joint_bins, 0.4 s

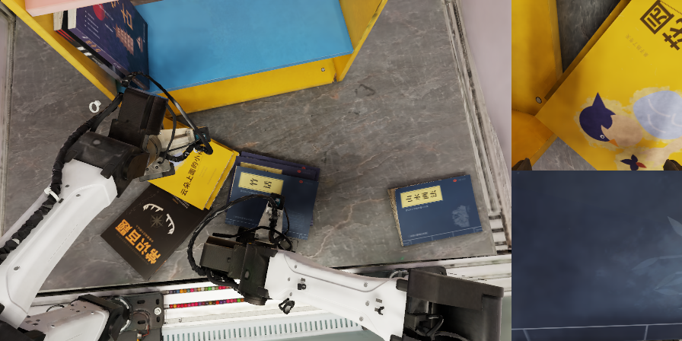R joints 74 105 62 -48 12 92, 116 -25 18, 18 -8 -98, -32 -95 2, 76. L joints -25 94 64 -40 -13 61, 346 184 97, 39 6 -92, -91 -10 -40, 85. Camera 142 -7 756, 18 -1 -98, -9 -100 0

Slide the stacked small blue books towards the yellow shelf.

128 127 128 127 128 128 210 128 128 128 128 128 128 236
